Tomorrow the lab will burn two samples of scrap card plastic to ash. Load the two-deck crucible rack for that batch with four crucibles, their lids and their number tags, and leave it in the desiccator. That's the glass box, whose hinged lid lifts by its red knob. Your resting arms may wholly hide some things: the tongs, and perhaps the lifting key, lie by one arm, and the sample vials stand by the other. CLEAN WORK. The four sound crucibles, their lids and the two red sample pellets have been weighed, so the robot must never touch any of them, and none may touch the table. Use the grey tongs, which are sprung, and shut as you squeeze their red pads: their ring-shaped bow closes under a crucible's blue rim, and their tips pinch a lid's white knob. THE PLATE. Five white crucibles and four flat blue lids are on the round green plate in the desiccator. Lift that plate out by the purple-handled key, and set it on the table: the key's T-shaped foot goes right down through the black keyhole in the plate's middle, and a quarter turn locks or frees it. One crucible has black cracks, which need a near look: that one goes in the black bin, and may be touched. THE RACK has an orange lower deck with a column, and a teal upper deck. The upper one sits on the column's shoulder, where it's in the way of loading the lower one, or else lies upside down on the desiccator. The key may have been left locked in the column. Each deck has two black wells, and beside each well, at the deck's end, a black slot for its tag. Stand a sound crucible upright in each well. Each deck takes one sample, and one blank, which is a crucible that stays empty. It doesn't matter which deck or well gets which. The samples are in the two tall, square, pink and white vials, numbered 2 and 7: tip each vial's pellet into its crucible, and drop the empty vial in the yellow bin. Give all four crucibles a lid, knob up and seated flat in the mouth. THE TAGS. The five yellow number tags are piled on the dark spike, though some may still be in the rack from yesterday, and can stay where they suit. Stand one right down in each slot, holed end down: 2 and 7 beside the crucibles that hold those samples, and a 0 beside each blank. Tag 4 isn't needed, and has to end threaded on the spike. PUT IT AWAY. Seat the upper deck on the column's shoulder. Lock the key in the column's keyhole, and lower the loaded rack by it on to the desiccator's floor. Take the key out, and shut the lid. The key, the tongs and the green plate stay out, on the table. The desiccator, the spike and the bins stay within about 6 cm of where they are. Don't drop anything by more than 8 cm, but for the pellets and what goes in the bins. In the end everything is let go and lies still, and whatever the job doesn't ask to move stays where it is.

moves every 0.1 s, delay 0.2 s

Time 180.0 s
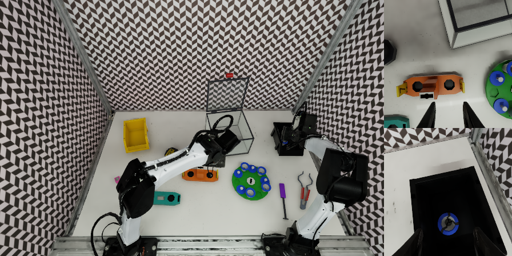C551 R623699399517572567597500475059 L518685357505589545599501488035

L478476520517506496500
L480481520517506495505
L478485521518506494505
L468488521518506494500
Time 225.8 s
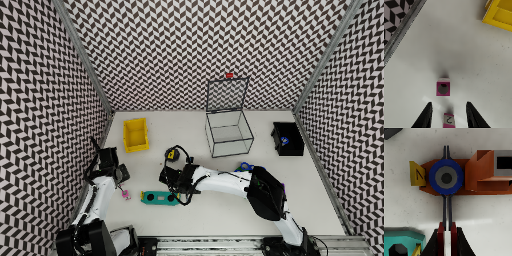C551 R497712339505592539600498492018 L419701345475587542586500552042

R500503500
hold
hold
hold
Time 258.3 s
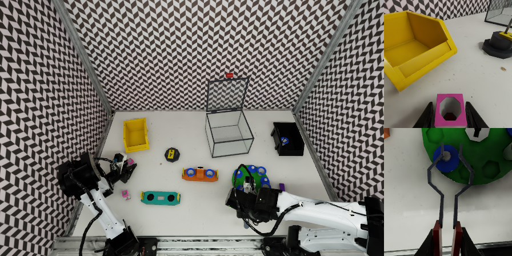C551 R554706311504595532600498491027 L426719373554530579583500444040

L499502498
L498504497
L499503498500500500478
L500503499500500500478
L501501500500501501487
L501500500500501501495
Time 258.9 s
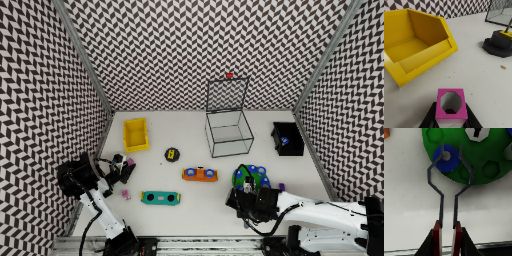C551 R554706311504595532600498491027 L426720372553530579583499444027

L500500500500501501495
L500500500500501501495
L501489500496500500505
L501477500492499500500
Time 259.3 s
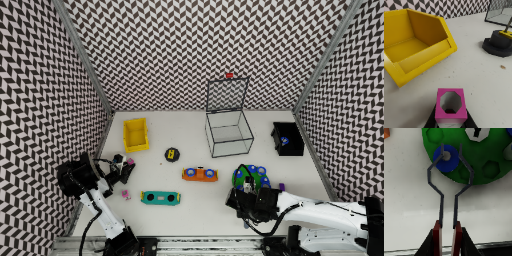C551 R554706311504595532600498491027 L426720372554530579583500444023

L503470499485498500500
L503466501480498501500
L509473498474497500500
L515482491469497498500
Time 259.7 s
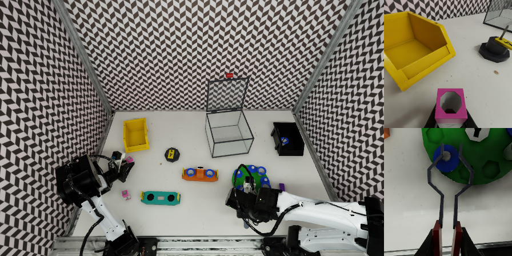C551 R554706311504595532600498491027 L426713372554535577583495444023

L522489484466496497500
L525489481465496497500
L530487480466495498500
L533483479467494499500
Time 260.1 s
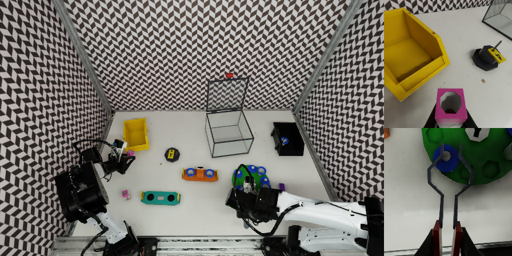C551 R554706311504595532600498491027 L431704372554552567583482447023

L536484477468494499500
L536484477469493499500
L526488481476493500500
L526489481478493501500
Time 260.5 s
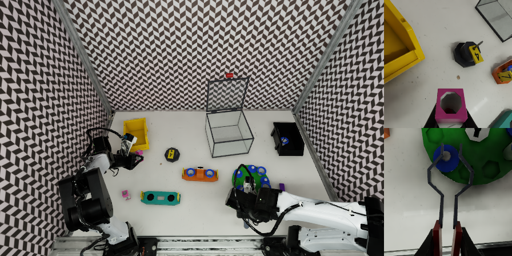C551 R554706311504595532600498491027 L443699368555568549582466455023

L529488482479493501500
L531486484481494502500
L535485485483494502500
L534486484483493502500
